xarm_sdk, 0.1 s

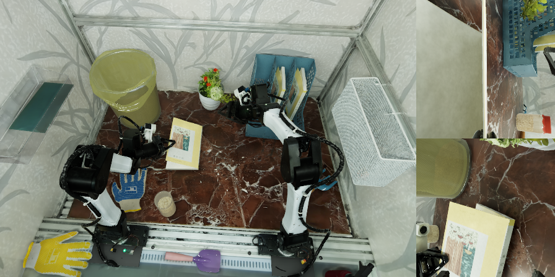R 481 -61 158, 29 78 -55, 21 -62 -76, 59. L 366 156 87, 55 -76 -33, 0 -39 92, 2. Camera -143 -29 938, 54 3 -84, 6 -100 0
right.set_servo_cartesian([480.7, -60.9, 157.8, -126.1, -19.9, -6.3])
right.set_gripper_position(537)
left.set_servo_cartesian([365.9, 155.8, 86.9, 109.6, -12.6, 31.5])
left.set_gripper_position(17)

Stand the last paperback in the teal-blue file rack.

right.set_servo_cartesian([449.3, -39.7, 133.3, -124.5, -5.7, -2.2])
right.set_gripper_position(538)
left.set_servo_cartesian([361.9, 167.6, 110.0, 102.7, -8.5, 30.8])
left.set_gripper_position(0)
